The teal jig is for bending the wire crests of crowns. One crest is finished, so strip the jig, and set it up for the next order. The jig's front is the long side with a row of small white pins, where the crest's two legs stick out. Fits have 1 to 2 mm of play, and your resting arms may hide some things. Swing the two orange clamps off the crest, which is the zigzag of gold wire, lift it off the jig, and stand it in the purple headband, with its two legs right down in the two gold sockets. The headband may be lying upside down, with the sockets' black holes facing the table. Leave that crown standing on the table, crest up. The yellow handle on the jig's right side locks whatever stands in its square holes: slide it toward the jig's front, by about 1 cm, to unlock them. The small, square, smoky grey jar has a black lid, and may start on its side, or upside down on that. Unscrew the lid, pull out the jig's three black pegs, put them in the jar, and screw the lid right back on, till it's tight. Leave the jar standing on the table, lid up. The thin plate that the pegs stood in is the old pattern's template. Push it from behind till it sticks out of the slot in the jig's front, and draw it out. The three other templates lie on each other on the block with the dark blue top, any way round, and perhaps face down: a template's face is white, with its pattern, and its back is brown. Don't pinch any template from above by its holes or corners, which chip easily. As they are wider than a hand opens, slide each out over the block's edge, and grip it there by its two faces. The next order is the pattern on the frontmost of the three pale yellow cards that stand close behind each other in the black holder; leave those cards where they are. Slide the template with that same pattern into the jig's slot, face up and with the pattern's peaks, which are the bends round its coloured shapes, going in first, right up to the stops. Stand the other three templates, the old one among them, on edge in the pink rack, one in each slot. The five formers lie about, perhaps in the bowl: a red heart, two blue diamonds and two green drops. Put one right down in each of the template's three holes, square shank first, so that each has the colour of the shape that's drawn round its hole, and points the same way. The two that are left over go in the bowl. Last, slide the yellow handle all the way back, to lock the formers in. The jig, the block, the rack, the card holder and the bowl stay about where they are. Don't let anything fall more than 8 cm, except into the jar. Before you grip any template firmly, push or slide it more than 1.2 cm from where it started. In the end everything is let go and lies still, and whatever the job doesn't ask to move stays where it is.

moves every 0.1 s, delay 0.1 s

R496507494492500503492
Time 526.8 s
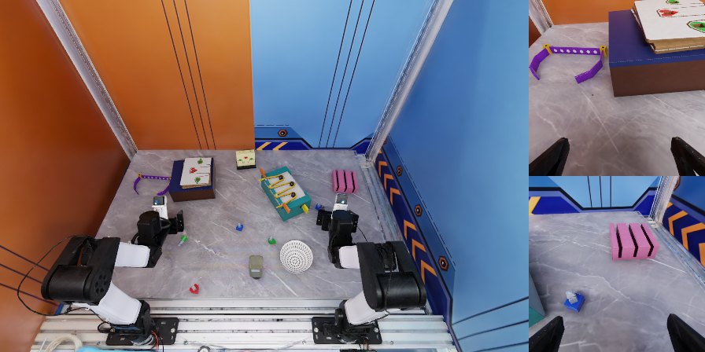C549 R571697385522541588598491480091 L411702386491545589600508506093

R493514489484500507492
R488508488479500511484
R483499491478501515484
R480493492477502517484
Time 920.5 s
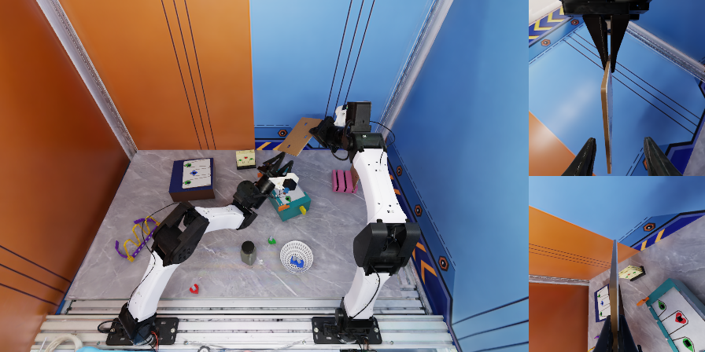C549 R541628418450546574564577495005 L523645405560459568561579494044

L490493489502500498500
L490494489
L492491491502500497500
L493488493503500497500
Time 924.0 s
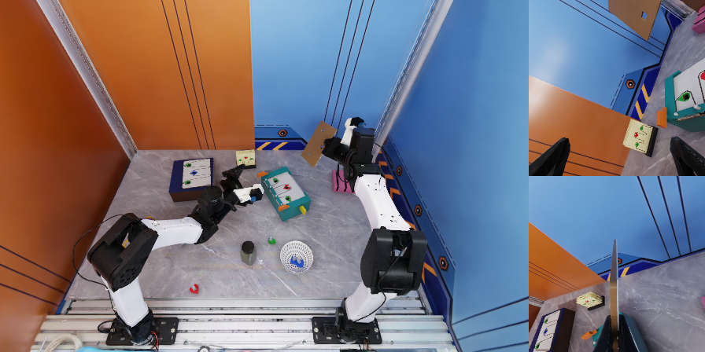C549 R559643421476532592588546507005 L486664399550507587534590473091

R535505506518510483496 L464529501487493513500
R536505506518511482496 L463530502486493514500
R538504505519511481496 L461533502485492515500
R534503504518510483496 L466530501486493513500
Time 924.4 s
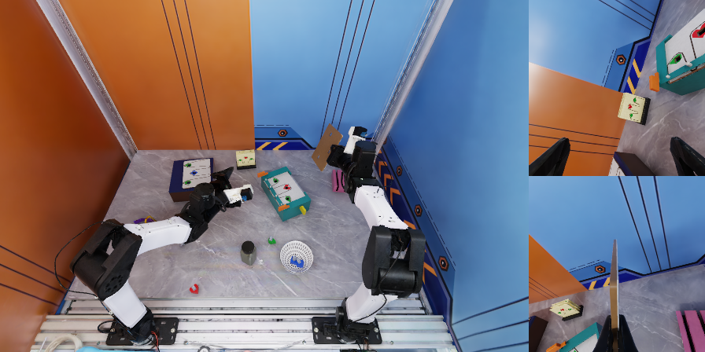C549 R567649421486522596595532506005 L474670399541523588526590465091

R536508504518511482496 L463529501486493513500
R537512505518512481496 L461531502485492514500
R534515505515511484496 L466528502487493513500
R535527505511511485496 L466525503487493513500
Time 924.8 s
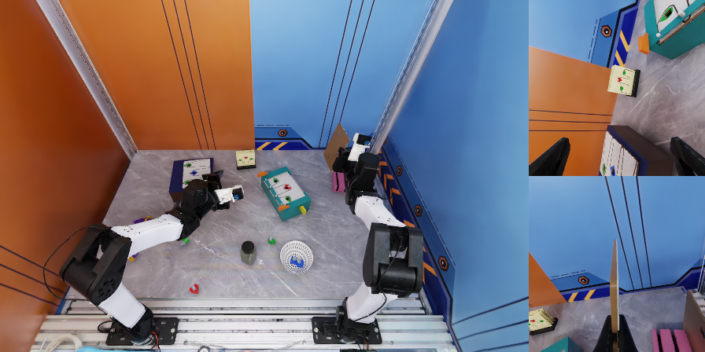C549 R574651421494510599598518504005 L464676400532536588520588456091

R534532504509511486496 L467522505488493513500
R533533503507511487496 L468516507489494512500
R531533502506510489496 L465513511489492512500
R529530501505510490496 L463516512488492513500
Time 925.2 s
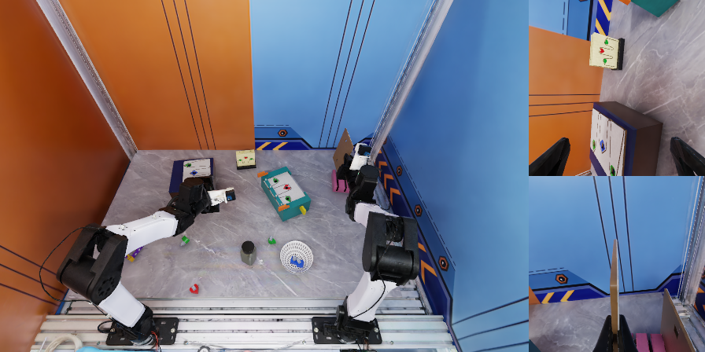C549 R581660422500505600600508499005 L453683401521549584513584448091

R524522501505508492496 L470516510489493512500
R523523501504508493496 L468524512487493513500
R522526500503508494496 L466531515484492514500
R520525499502507495496 L472528513486493511500
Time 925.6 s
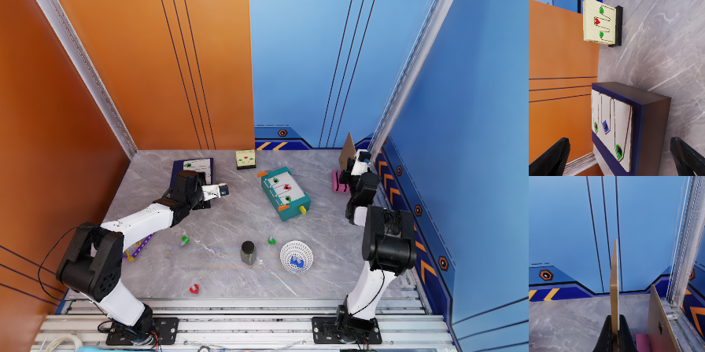C549 R585665422504500600600501496005 L444684405509558581509581442091

R518531499499507497496 L472526514487493511500
R515531499498506498496 L476524514488494510500
R514527499498506498496 L481520513490495508500
R513524498498506499496 L482519515492495507500
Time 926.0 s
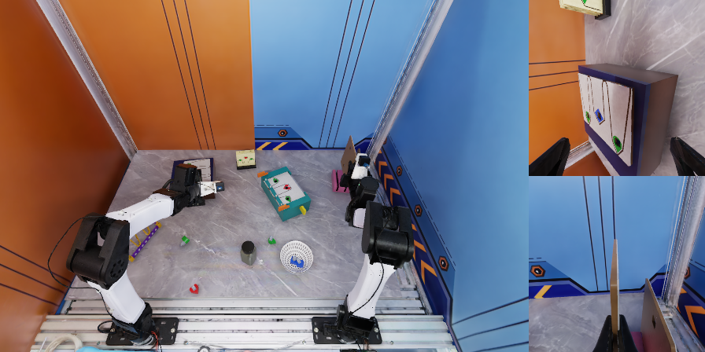C549 R586670423505500600600499495005 L436688410499565576507576436091

R513519498498506499496 L486518514494496506500
R512516498499506499496 L488516517495496505500
R512517498498505499496 L490515514495497504500
R512518498498505500496 L492517509495498503500
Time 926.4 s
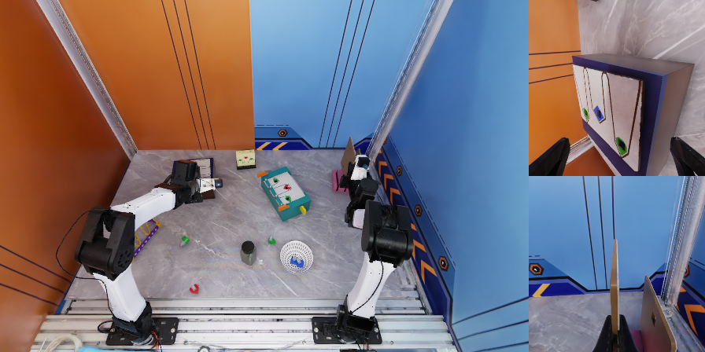C549 R587670423505499600600498495005 L434690414494567574506575434091

R512519498497505500496 L494519504495498503500
R510517498497505500496 L495521502495499503500
R507510498498503500496 L495522502495499503500
R503502499 L495523502495499502500
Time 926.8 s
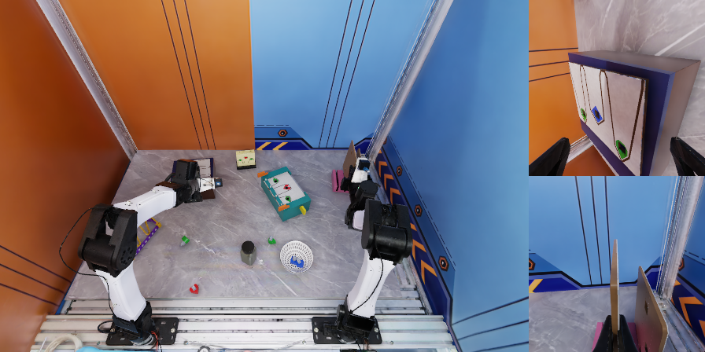C549 R589675422509502600600498491005 L433692414493567574505574433091

R501498500 L495524502495499502500
L495522502496499502500
L496519502496499502500
L496517501497499502500
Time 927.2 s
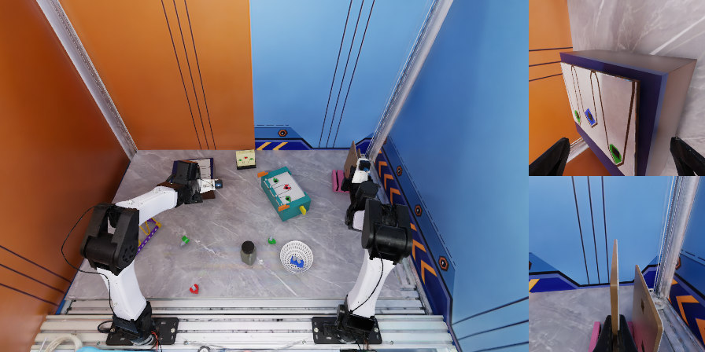C549 R590675422510501599599498490005 L433694414492569572505573432091

L496516501497499502500
L496516501497499502500
L496517501497499502500
L497515501497499501500
L497509501
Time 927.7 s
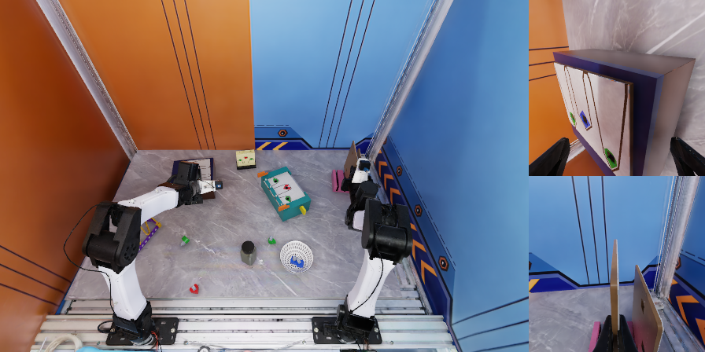C549 R590675422510501599599498490005 L432697414491570571505571430091

L498502501
hold
L500498501
hold
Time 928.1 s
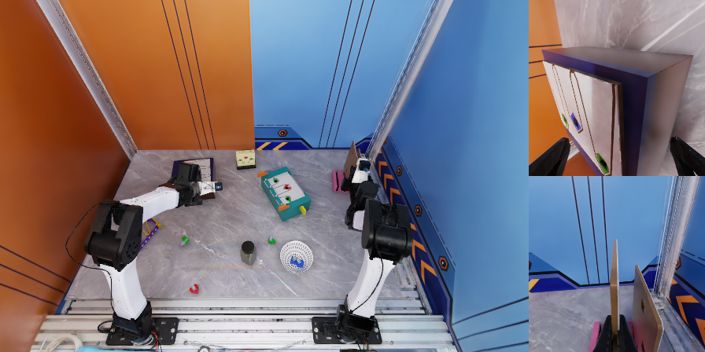C549 R590675422510501599599498490005 L431698414491571570505571430091

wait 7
R501502500501501500496
R502504500
R502507500
R501508500
R501507500
R501504499
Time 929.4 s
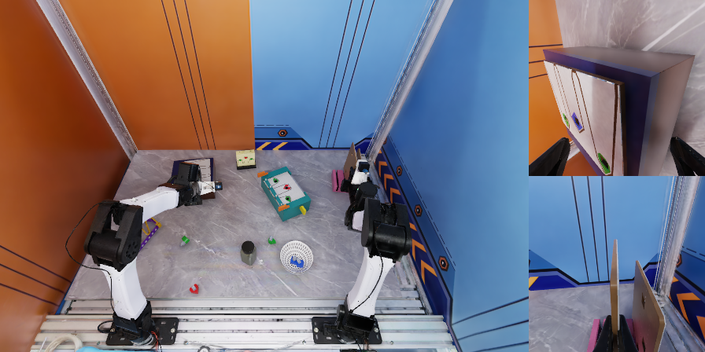C549 R590677422510502599599498490005 L431698414491570570505571430091

hold
hold
hold
hold
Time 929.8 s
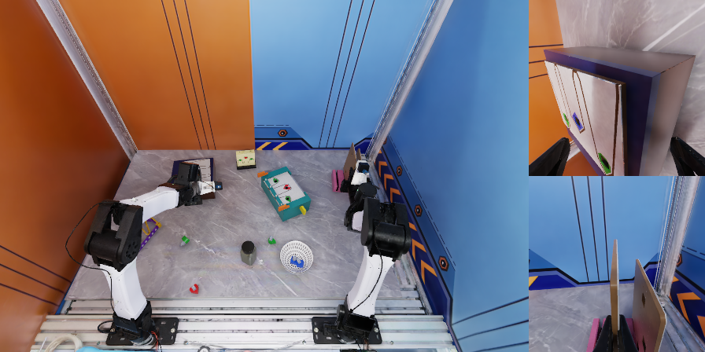C549 R590677422510501600599498490005 L431698414491570571505571430091

hold
R501502499
R501502499
hold
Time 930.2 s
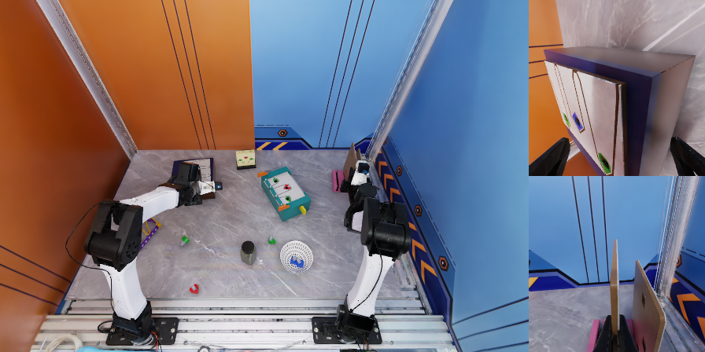C549 R590677422510500600599498490005 L431698414491570571505571430091

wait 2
R501501500
R501503500501501500496
R501504500
R501505500
R500506500
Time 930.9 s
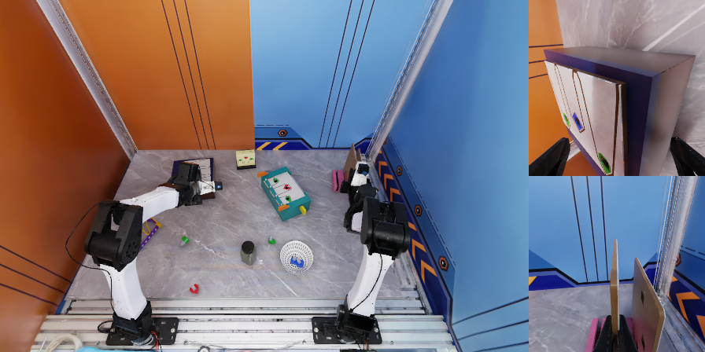C549 R590679422511500599599498489005 L431698414491570571505571430091

R500507500
R499510500
R499511500
R499510500
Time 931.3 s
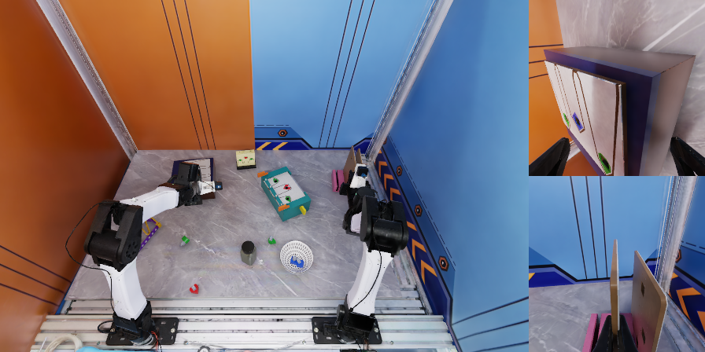C549 R590683422511500599599498489005 L431698414491570571505571430091

R499507501
R499503501
R499503500
R499503501500500500496
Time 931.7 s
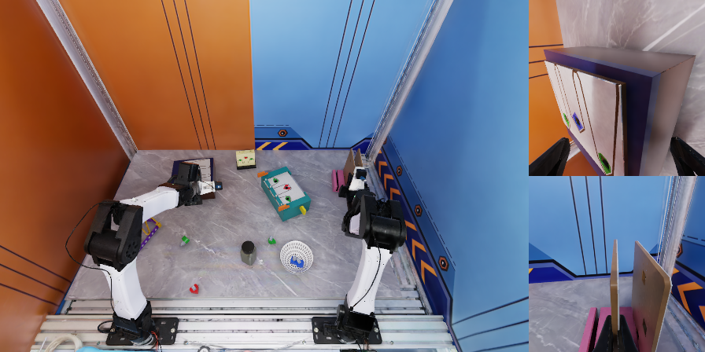C549 R590686422511500599599498489005 L431698414491570571505571430091

R499506501
R499505501
R499504501
hold
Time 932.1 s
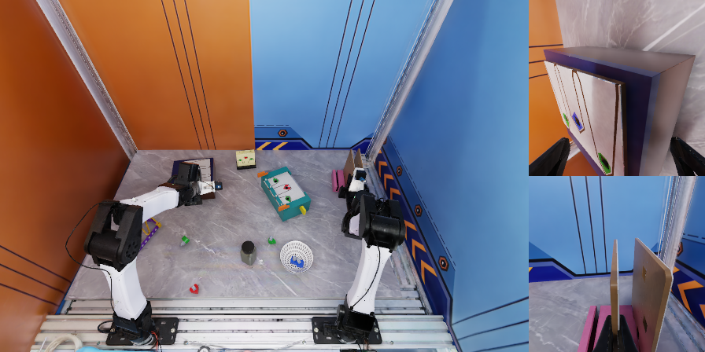C549 R590687422511500599599498489005 L431698414491570570505571430091

hold
hold
R500501500499500500520 L503506499
R500501500499500500520 L505512498501501500500
R500498500501500500515 L504519496500501500500
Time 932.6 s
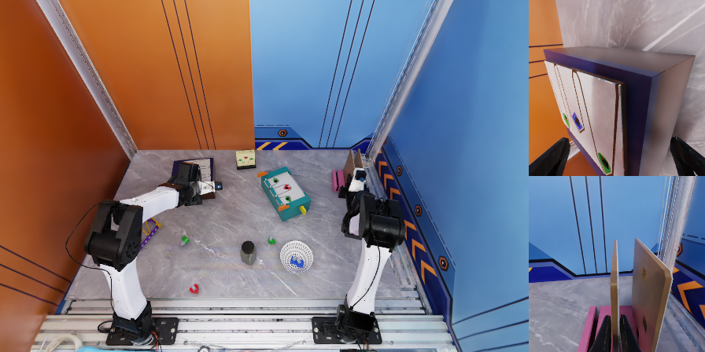C549 R591686422511499599599498489023 L432698415491570571505572430091

R499496500502499500500 L503525493498501501500
R498498493 L501527490496501501500
R497501488500499500500 L500523491495501501500
R496504484 L500518492496501501500
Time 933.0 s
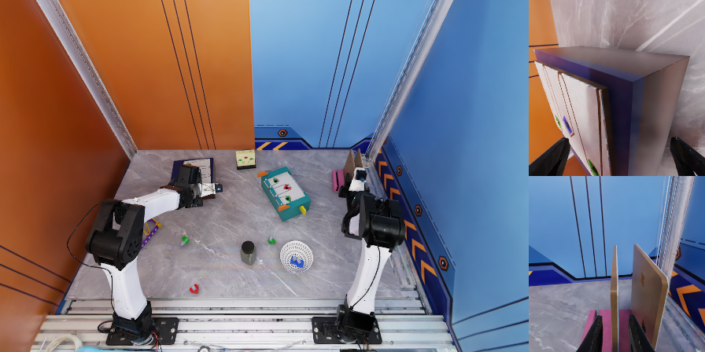C549 R590686421511497599599498488023 L431701414490571570505570429091

R497502486 L501516493497501501500
R498496489500499500500 L502516492497501501500
R498492490 L502516493497501501500
R498490489501499500500 L501516493497501501500
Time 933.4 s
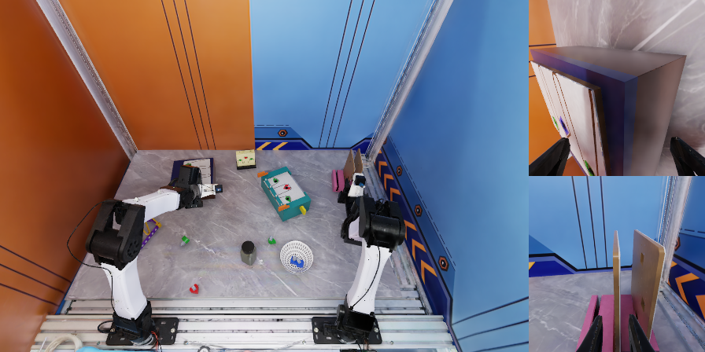C549 R589690417512501599599498488023 L431701414490571570505570429091

R498489489 L501515493497501501500
R499486489 L501515493497501501500
R499485491502499500500 L501513494497500501500
R499486494 L501507497
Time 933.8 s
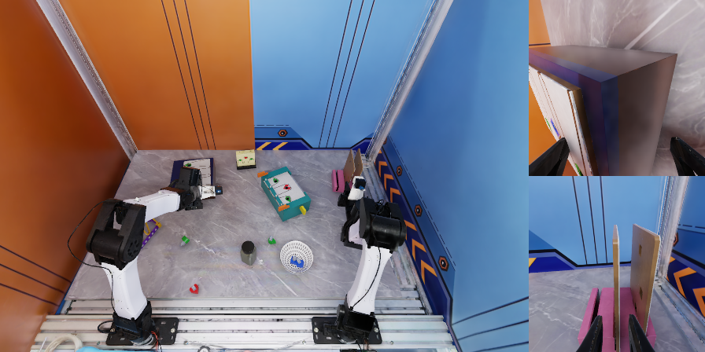C549 R589691414512502599599498488023 L431703413490572569505570429091

R499486497 L501507496
R499487498 L501507496
R499489498 L500507496
R499489498 L500507496
